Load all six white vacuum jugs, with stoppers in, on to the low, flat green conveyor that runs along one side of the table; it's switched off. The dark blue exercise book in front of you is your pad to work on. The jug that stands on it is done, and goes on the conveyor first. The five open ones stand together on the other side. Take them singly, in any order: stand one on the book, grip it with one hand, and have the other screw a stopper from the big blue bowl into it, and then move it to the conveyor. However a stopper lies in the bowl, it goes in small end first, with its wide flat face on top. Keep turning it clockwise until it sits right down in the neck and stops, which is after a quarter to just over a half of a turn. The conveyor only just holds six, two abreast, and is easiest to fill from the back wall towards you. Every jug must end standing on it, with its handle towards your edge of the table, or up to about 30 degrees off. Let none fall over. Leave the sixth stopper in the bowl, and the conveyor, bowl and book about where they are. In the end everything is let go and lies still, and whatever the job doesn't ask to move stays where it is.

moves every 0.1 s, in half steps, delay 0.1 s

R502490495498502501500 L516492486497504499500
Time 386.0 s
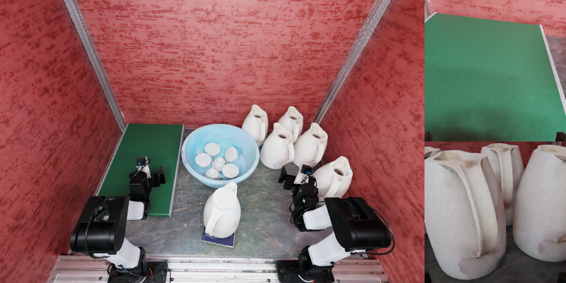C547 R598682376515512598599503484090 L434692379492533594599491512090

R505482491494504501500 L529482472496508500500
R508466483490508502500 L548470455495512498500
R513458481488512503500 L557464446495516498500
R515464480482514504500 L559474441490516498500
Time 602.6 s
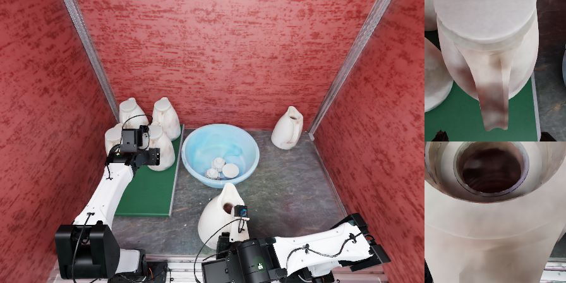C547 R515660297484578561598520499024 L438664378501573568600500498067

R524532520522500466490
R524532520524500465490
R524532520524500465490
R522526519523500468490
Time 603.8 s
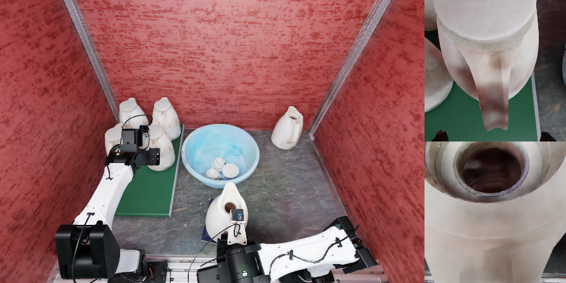C547 R518664300495572569600506501024 L438664378501573568600500498067

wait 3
R497500497
R497500497
hold
hold
R498506501
R497514503496502500490
R498532510492504497490
R501548517490506493490
R504562520490508491490
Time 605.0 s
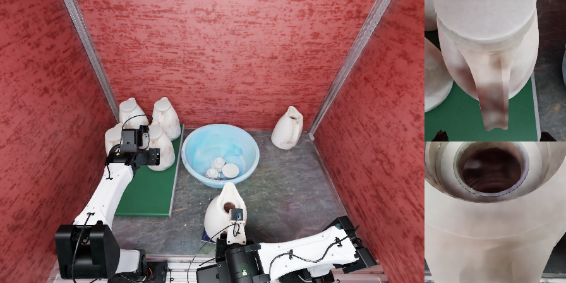C547 R517665301495573569600507499024 L438664378501573568600500498067

R506568515489506490490
R502564505489502494490
R501558502489502496490
R500550500490500498490
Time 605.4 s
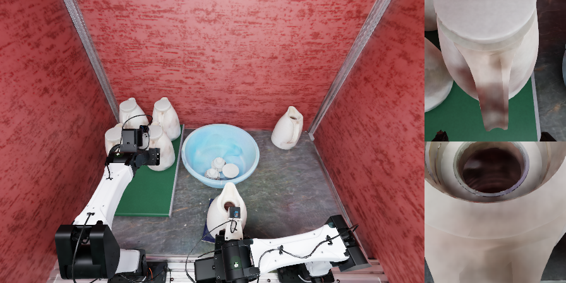C547 R518673304499574568600504497024 L438664378501573568600500498067

R499544498490502498490
R501538497492500497490
R503532497492500497490
R505528496492500497490
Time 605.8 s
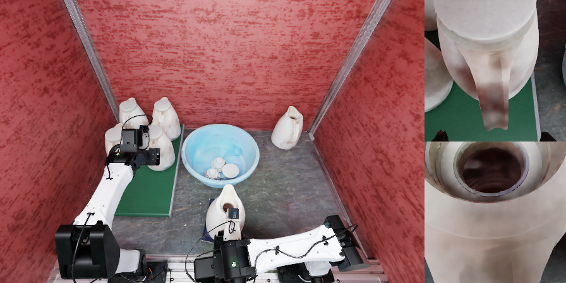C547 R517676305499574567600504497024 L438664378501573568600500498067

R506522495492502497490
R507526477484504494540
R510532458474504492540
R510516448477504493536
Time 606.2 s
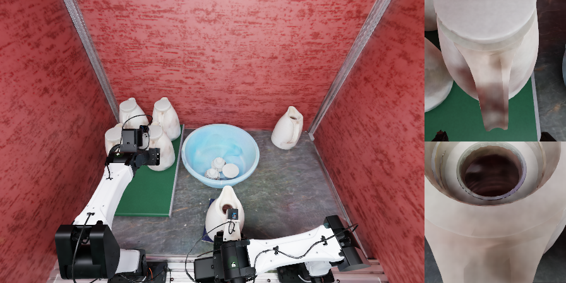C547 R517676304499574567600504497062 L438664378501573568600500498067

R510502443479504492506
R510484443484504494500
R514474452490504493500
R520476461492506492500
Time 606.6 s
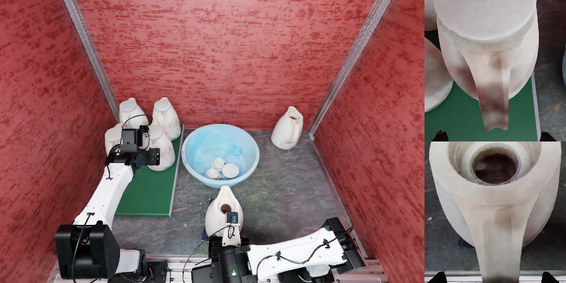C547 R515670299496575566600506498067 L438664378501573568600500498067

R520480467496504491500
R520488476494502492500 L505494491
R519494483490500493500 L510488483
R520484506483496492500 L529480461
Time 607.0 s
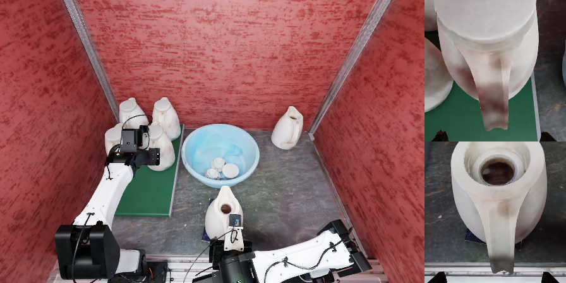C547 R515664296495573568600507499067 L439663378501572569600500498067

R521468528477492493500 L547480444497500499500
R521456537473490494500 L552484435
R522456549470488491500 L550494434492496497500
R520468546468482488500 L542502433492492497500
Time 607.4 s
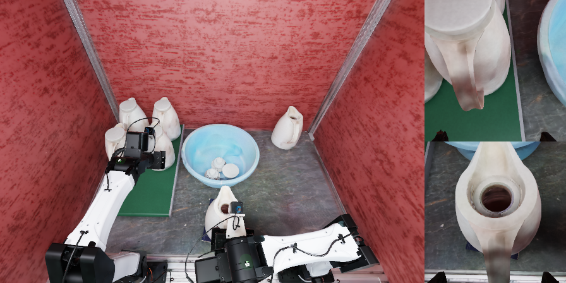C547 R517655304494575566600508501067 L448658369505571571600500494067

R516482545467480484500 L542508433490492498500
R508494547468478486500 L542510431492490497500
R498498549465476489500 L540506432492490497500
R491502550465474491500 L538508433495490498500
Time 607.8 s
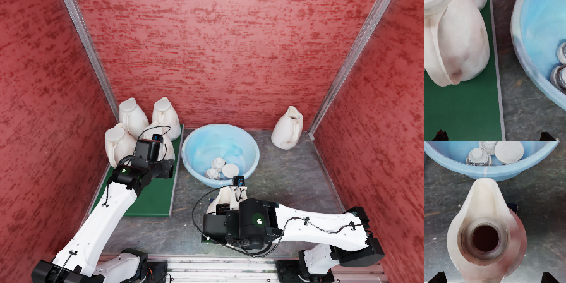C547 R521650318499579561600499503067 L458657359508572569600498491067

R480510553466472498523 L536508434495490498500
R470522555467470499523 L535510432495488498500
R463534556467470499512 L532510435494488496500
R457542556468470501500 L531508436494488496500
